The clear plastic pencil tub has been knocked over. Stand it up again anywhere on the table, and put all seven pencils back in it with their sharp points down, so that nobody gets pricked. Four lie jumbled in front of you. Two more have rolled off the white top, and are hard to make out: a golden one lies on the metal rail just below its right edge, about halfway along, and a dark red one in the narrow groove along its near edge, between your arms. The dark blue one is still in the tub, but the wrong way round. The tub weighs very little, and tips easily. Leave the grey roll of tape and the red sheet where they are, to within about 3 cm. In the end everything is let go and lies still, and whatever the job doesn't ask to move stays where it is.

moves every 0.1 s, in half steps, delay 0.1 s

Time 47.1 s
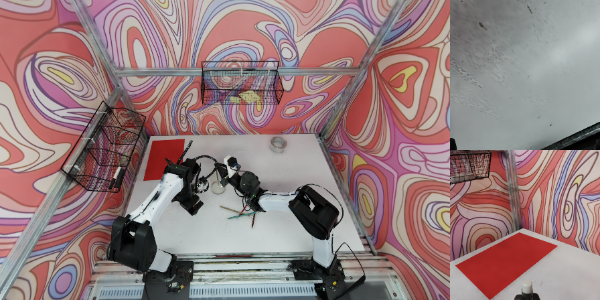C552 R489681371428495569569508572006 L457700330499599489579494440092

R502538489496498495495
R500532490496498495495
R500528490496498495495
R500528490496498495495
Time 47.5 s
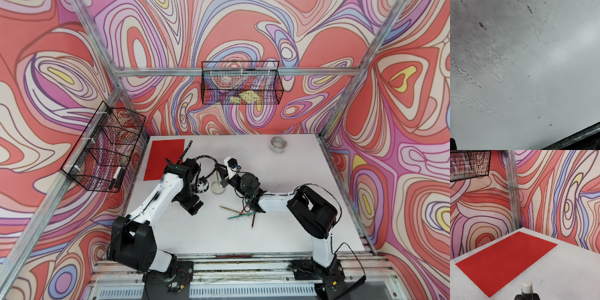C552 R489682371428495569569508572006 L457700330499599489579494440092

R500530490495498496495
R499526491496498495495
R498518494
R499508496
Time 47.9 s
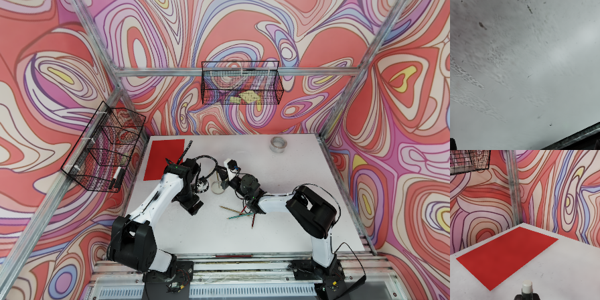C552 R489686370427498569568508572006 L457700330499599489579494440092

R499500498
R500500500
hold
hold
R500498500500500500521 L500500500500500500460
